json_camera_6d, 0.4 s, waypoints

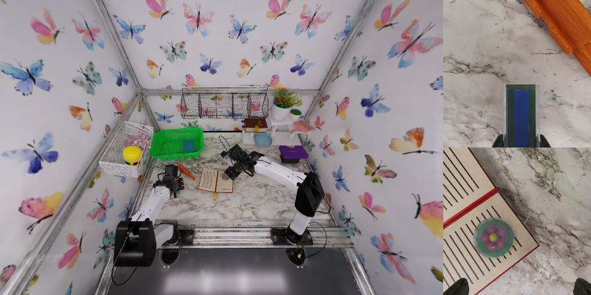R 66 128 851, -25 28 93, 66 -65 37, 81. L -267 222 867, -13 21 97, 97 -17 17, 24. Camera 888, 0 -64 -77
{"right": {"position": [0.066, 0.128, 0.851], "rotation": [-0.706, -0.708, 0.024, 0.664, -0.648, 0.373], "gripper": 0.081}, "left": {"position": [-0.267, 0.222, 0.867], "rotation": [-0.202, -0.962, 0.181, 0.971, -0.173, 0.166], "gripper": 0.024}}

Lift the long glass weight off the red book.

{"right": {"position": [0.046, 0.150, 0.855], "rotation": [-0.785, -0.612, 0.100, 0.588, -0.684, 0.431], "gripper": 0.080}, "left": {"position": [-0.268, 0.245, 0.907], "rotation": [-0.223, -0.965, 0.138, 0.967, -0.201, 0.158], "gripper": 0.000}}
